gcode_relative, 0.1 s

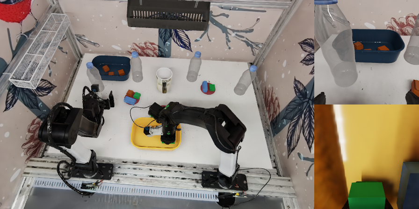R 174 -40 32, -10 -1 -99, 99 0 -10, 31. L 372 315 116, 97 9 -22, 9 -100 -2, 91. Camera -192 -7 946, 53 3 -85, 7 -100 1

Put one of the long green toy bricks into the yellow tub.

T1 G91 G1 X-0.4 Y0.4 Z0.2 A0.0 B0.0 C0.0 S0.0
